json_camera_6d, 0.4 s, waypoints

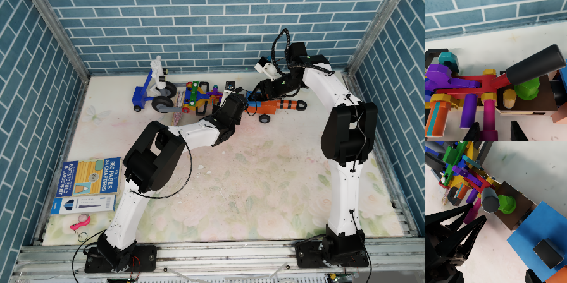R 151 -153 917, -69 25 68, 66 -15 73, 55. L 52 -132 967, 5 -49 87, 99 10 0, 30. Camera 833, -1 -51 -86
{"right": {"position": [0.151, -0.153, 0.917], "rotation": [-0.283, -0.957, 0.060, 0.665, -0.150, 0.732], "gripper": 0.055}, "left": {"position": [0.052, -0.132, 0.967], "rotation": [0.090, -0.868, -0.489, 0.995, 0.104, -0.001], "gripper": 0.030}}

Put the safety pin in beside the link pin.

{"right": {"position": [0.165, -0.166, 0.912], "rotation": [-0.465, -0.867, -0.177, 0.662, -0.473, 0.581], "gripper": 0.055}, "left": {"position": [0.054, -0.135, 0.945], "rotation": [0.089, -0.867, -0.491, 0.995, 0.102, 0.000], "gripper": 0.030}}
